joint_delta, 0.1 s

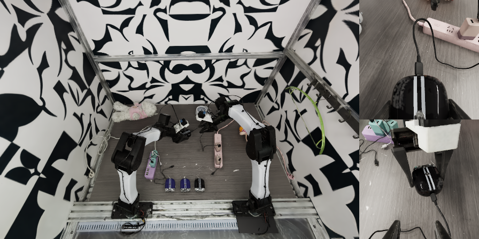R joints 16 123 109 -68 -48 -75, 398 -66 156, -10 74 -66, 99 9 -5, 38. L joints -20 114 70 -3 43 34, 404 27 87, 20 -82 -54, -96 -28 7, 57. Camera -121 67 901, 62 -1 -78, -1 -100 0

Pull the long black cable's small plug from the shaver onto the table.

R529504460607508551499 L515516544441601611483
